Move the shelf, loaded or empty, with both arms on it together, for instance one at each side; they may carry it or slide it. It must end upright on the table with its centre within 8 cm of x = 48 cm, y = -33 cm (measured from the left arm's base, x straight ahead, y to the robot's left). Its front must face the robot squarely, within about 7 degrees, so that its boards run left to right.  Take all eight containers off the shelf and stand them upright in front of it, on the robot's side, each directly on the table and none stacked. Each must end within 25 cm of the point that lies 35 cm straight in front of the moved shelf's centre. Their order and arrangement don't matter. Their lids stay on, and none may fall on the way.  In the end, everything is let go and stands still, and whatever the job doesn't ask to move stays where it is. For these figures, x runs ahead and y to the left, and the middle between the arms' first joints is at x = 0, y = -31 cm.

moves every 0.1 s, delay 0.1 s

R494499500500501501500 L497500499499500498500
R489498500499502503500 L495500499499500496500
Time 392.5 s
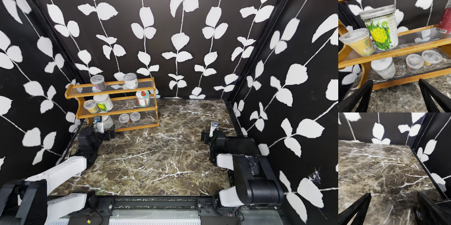C550 R569678363520545587598487485094 L406662363493533594599515502093

R476493503500501504500 L489498498499499494500
R467487506501501505500 L483493499499498491500
R468481509503502505500 L484490499500498491500
R469476511504502506500 L485485501501499491500
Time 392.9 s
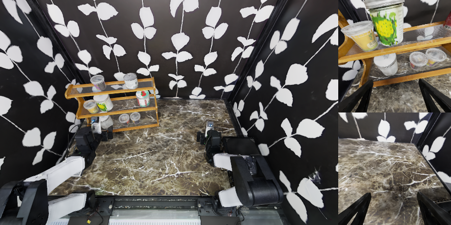C550 R560679363516548586599489488094 L402664361491537593599511505093

R469476510503503506500 L485481502503500492500
R465476510503502506500 L482479503503499492500
R463476510503501505491 L482479502503499493486
R464477509503500504491 L483478503503500495486
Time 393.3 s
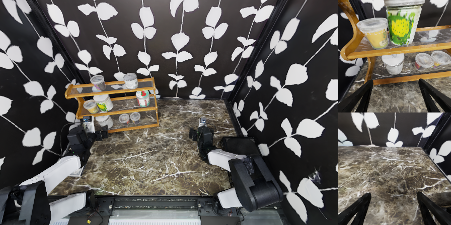C550 R546673366510547588599495491090 L394662361490538592600503509087

R464478509502500503495 L482478502503500496492
R477485507 L489481502503501497500
R476486508501501501483 L489481502503502498480
R473489508500500500483 L488481502503502499481
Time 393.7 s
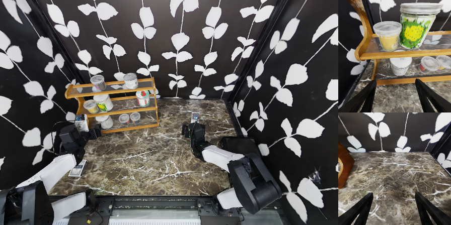C550 R536667368506544589600498494082 L389660361489539592599500511075

R463486509500498499491 L481478502503501500490
R473488507 L487480503503502501500
R475487507501499499483 L488481503502502501487
R473488507500500499483 L487483502501503501487
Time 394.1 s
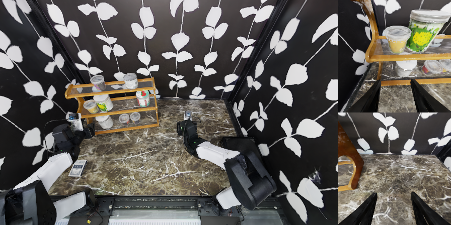C550 R526664370502544590600498499066 L383657361489538592599498513057

R463485509500498499491 L481483502501502501493
R472487507 L486486502
R474488507501499500493 L488488503
R473490507500499499493 L487489502500502501500
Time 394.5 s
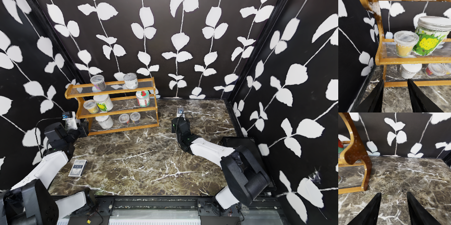C550 R515660372498543590600498503050 L378654360488538592599498514048

R462486509500497499500 L480485502
R457483509501496500500 L479483503
R458482509501497500500 L479484503501501501500
R460484509501497499500 L481485503
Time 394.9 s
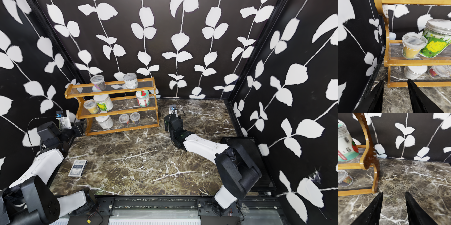C550 R502655375492542590600498510047 L370652360486539591599498516048

R474491506 L488488503
R476492505500499499500 L492489504501502501500
R477492506500500499500 L495491505
R473489508501499499500 L494491506501501502500
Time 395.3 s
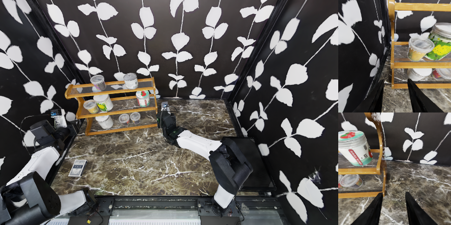C550 R493652377489542590599498513047 L367650360486539591599497517048

R475490506 L492490506
R483493504500500499500 L493490505502501502500
R487495506500500499500 L494491505502501502500
R489496507 L496491506502501502500
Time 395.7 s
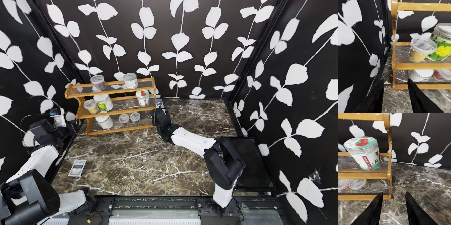C550 R486649379486542590599498516047 L365651361485540591598497517048

R490496508 L497490507503501502500
R489497507501500500500 L497489507503501502500
R489497506 L497488508503501503500
R490497505 L497487508503501503500
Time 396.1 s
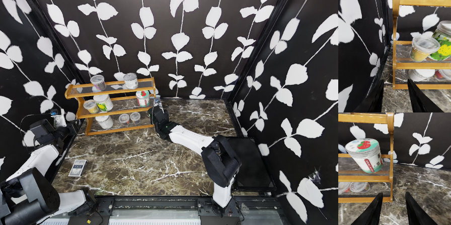C550 R484649381486542590599498516047 L365652362486541590598497517048

R491496506 L497487508504501503500
R493497507 L496488508503501503500
R494497505 L497489508503501503500
R495499504 L497488507503501503500
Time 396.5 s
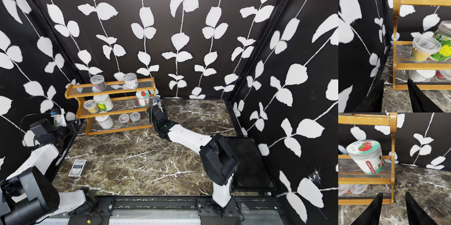C550 R482649382486541590599498516047 L365652362486541590598497517048

R496498503 L497487506504501503500
R496498503 L497486506504501503500
R496497503 L497486506504501503500
R496497503 L498487506504501503500
R497498502 L498488505503501503500
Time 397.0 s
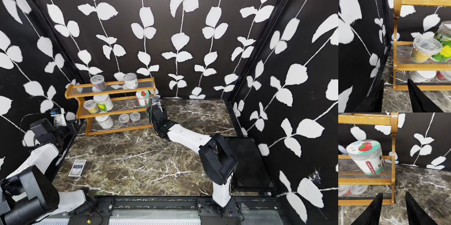C550 R482649383486541590599499516047 L364651363485540591598497517048

L499492503
L500496502
hold
hold
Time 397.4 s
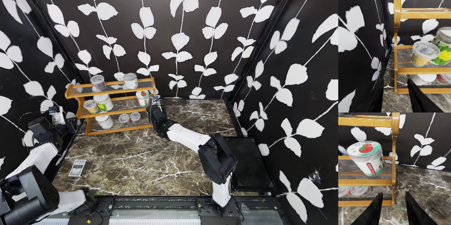C550 R482649383486541590599499516047 L363648364485538591599499517048

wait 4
R499500504 L500501503
R498501507 L498501507501499500500
R497503516500499500500 L497502516
R497506523 L496503523
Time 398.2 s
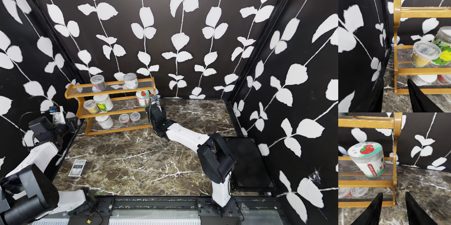C550 R480648384486540590599498516047 L364649366486538591599499516048

R497507529 L494502527
R500507530 L492501526501497500500
R502505523 L493500518501497500500
R502507517499498501495 L493502514502497500494
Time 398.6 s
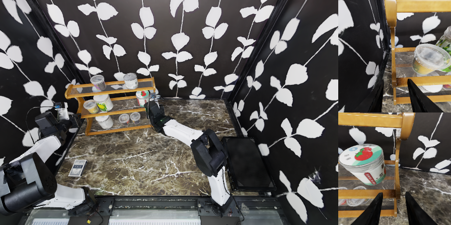C550 R478650392486540591599498516047 L363651374487538592599500514048

R501508514500498501495 L494505511502497500494
R500508512 L495506509501497499500
R501508510 L496507506501497499500
R502505508 L496505503501496499500
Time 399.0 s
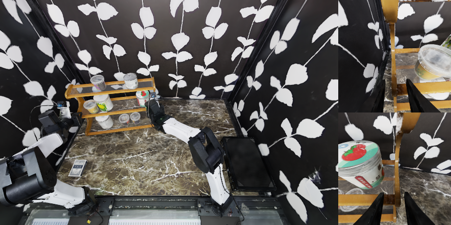C550 R478653395486542590599497516043 L363653377488538592599500513042

R502503507501499503500 L496505502501496499500
R502503507501499503500 L497508501501497499500
R503507506501499502495 L497511499500497498500
R504509506500499502495 L498514498499497498500
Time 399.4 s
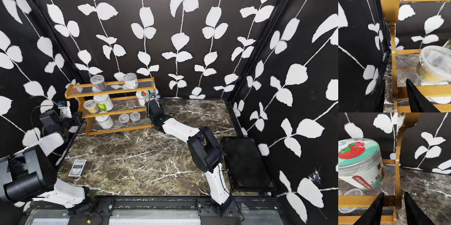C550 R477654396486541590599497517042 L362653379487536592599501514042

R504508505 L499514497498497498500
R504508504 L499514496497497497500
R504508503 L499514495497497497500
R504508503 L499514495497497497500
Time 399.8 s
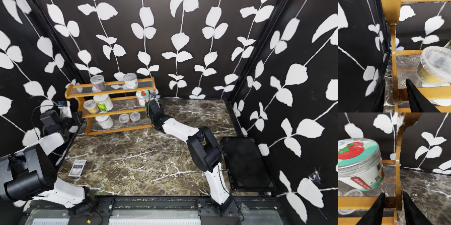C550 R477654396485540590599498517038 L362654379487535593599501514042

R505508503 L499514495497497497500
R504508503 L499514495497497497500
R504508502 L500512496498497498500
R503506501 L500509497498498498500
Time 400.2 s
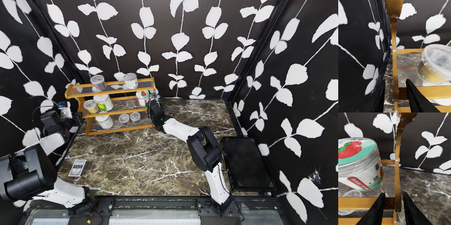C550 R478655397485540590599499517038 L362655378486537592599500515042

R501503500 L500504498
L501504499
L501504499
R501502499 L501504499
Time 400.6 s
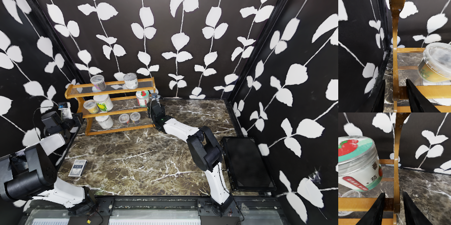C550 R478656397484540590598500518038 L362656378485537592599499516042

R501502499 L501504499
R501502499 L501504499
R501502499 L501503499
L501504499
L501504499
R501502499 L501503499
R501502499499500499485 L501503499499500500482
R500501499499500499485 L501503499499500500482
R501501499499501499483 L499503498499500500481
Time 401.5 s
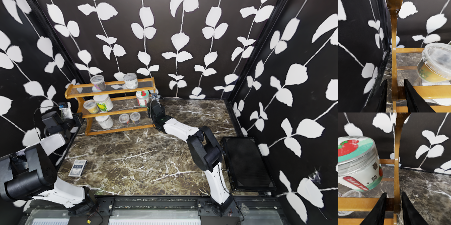C550 R478656397484540590598500518024 L363656379486537592599499515025

R501501499499501499490 L497503497499499500490
R499501499499500499489 L498503497499499500489
R497501498499499499494 L501503498499501500494
R497501498499499499494 L502503499499501499494
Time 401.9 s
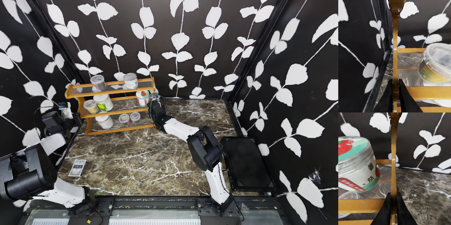C550 R480656398486540591599499515011 L362656378484537592598500517011

R498500499499499499495 L502503499
R499497499500499499489 L503500499499502499489
R499495500500499499489 L503497499499501499490
R499487499500499500489 L503490499500502499490
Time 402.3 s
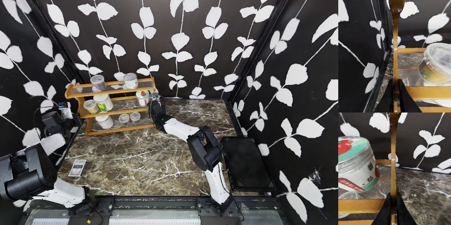C550 R480656398486540591599499515011 L362656378484537592598500517011

R499480500 L503482499
R499472500502499500490 L503474499501501499490
R498465499503499500490 L503466500
R498458499505500500490 L503459500503501500490
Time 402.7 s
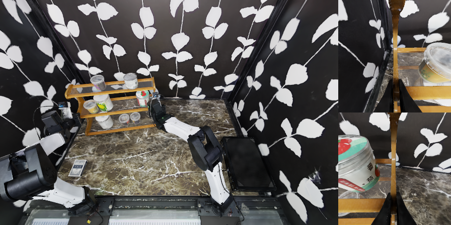C550 R480656398485543589599499516011 L362656378484538591599500517011

R498451500507500501490 L502453500505501500490
R499449500508500501490 L502451501507501500490
R499448501510500501490 L503449502509501501490
R499448501511500502490 L503450504511502501490
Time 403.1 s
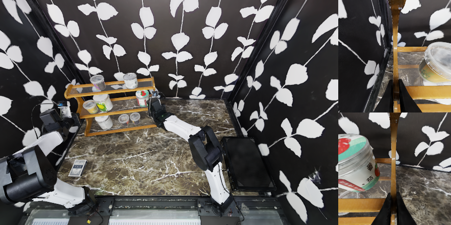C550 R480655397486547587599499517011 L362655377484544588598500518011

R499449502512500502490 L503450505511502501490
R499449502512500502490 L503450506512502501490
R499449502512501502490 L503450506512502501490
R499449502512501502490 L503450506513502501490
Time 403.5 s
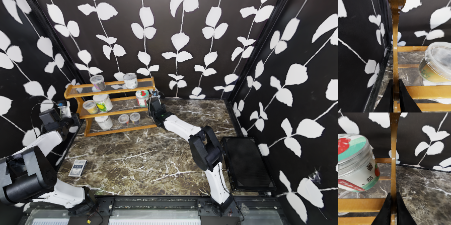C550 R480655397485547587599499517011 L362655377484545588598500518011

R499449502512501502490 L503450506513502502490
R499450502512501502490 L503452507513502502490
R499452504513501502490 L502453509514502502490
R498455506513501503490 L501454511515502502490
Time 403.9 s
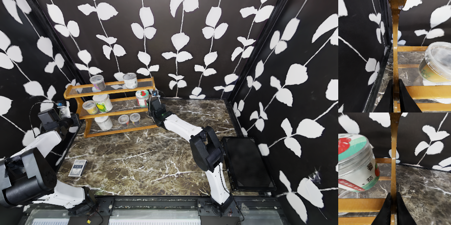C550 R480654396485549586598498518011 L362654375485548586598499518011

R498458507513501504490 L499456512515502503490
R497462507512502504490 L499457513516502504490
R497468507511502505490 L498458513516502505490
R497475507509502506490 L497458514516502506490
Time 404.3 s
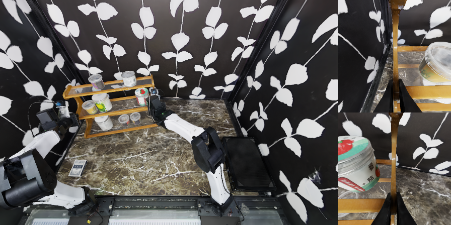C550 R480649396486546588598494518011 L363654374486549586598496519011

R497481506507501507490 L496459513515502508490
R496485506506501508490 L496460513515502508490
R496487505505501507490 L497464512514502508490
R497491504504501507490 L497469511513502507490
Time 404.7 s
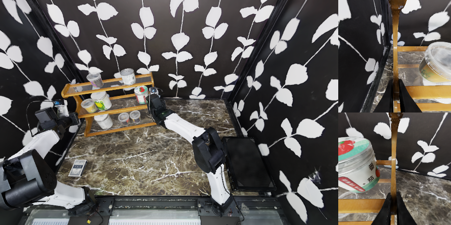C550 R480645397486542590598494518011 L362651375486546588598495519011

R498494503503501506490 L498474510512502507490
R499497502501501505490 L499478510510502506490
R499500501500501505490 L499481509509502506490
R499502501499501504490 L499483507508502505490
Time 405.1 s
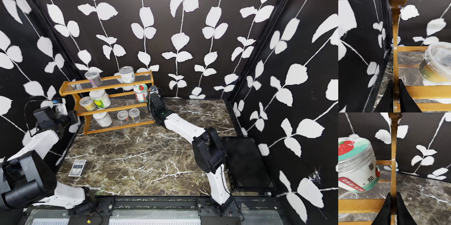C550 R479643397486539591598495518011 L362648376485543589598496519011

R500503500499501504490 L499484507507502505490
R500502500499501503490 L499484507507501505490
R499503500499500503490 L499484507507501505490
R500503500499500503490 L499485507507501505490
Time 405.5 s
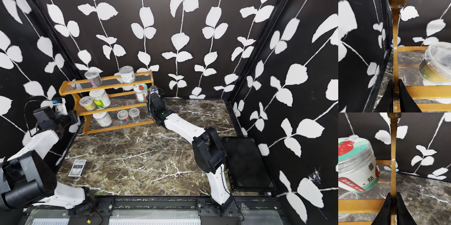C550 R479643398486538591598495518011 L362648376485542589598496519011

R500502500499500503490 L499485506507501505490
R500503500 L499485506507501505490
R499502500 L499486506506501505490
L499488505506501504490
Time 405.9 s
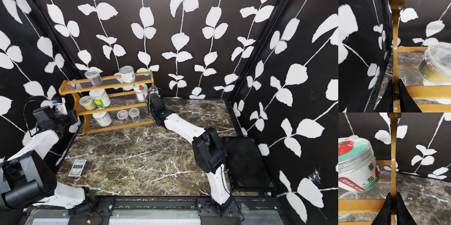C550 R479643397486539591598496517011 L362647376485541590598497518011

L499489505505501503490
L499489505505501503490
L499490504505501503490
L499490504505500503490
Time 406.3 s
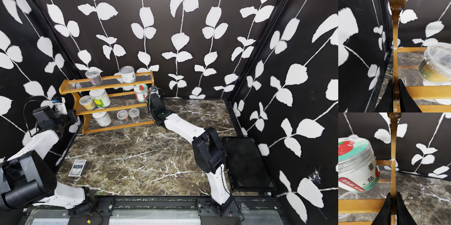C550 R479644397486539591599497517011 L361646377485540590598497518011

R499499501 L499490504505500503490
R499498501 L499491504504500502490
R499498501 L499491504504500502490
R499498501 L499491504504500502490
R499498501 L499491504504500502490
R499498501 L499491504504500502490
R499498501 L499491504504500502490
R504498500 L504491504504500502490
R509498499501500500490 L509491505504501502490
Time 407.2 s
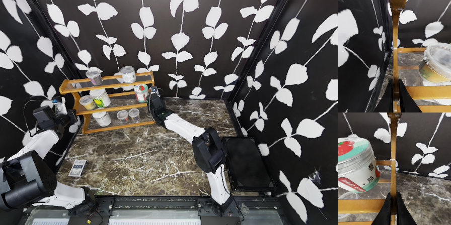C550 R480644397486540591599498517011 L362646377485540591598498517011

R522497497501501500490 L521492507504502502490
R533493495502502500490 L533491508505502502490
R541489493503502499490 L541491508505502501490
R543487493504501498490 L543494506505502500490
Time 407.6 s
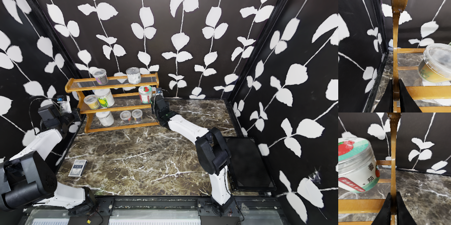C550 R489646396488542590599501513011 L371645379488539591599499514011

R536487495505501498490 L536496505505501500490
R535489496505501498490 L535497505505501501490
R536490497505501498490 L535497506505500501490
R533489498505501498490 L532496506505500502490
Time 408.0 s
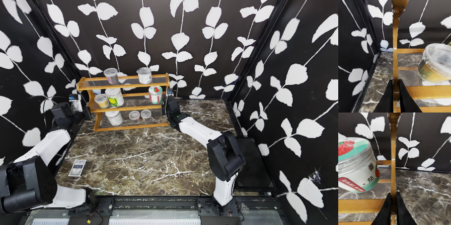C550 R502646394491542590599500510011 L383645381492539592600499510011

R534487497506501498490 L535496507505500501490
R536486498506501498490 L536494507506500502490
R534486498507501498490 L533494506506500502490
R534485498507501498490 L534494507506500502490
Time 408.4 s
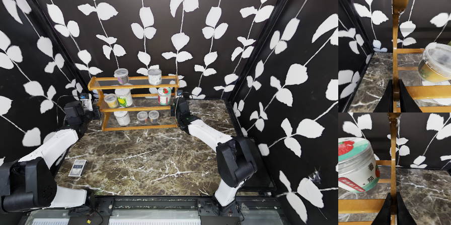C550 R517647391494543590600500506011 L398645383495540591600499506011

R536485499507501498490 L535494507507500502490
R533485500507501498490 L532494508507500502490
R533485499507500498490 L535494509507500502490
R536485500507501498490 L538494511507500502490
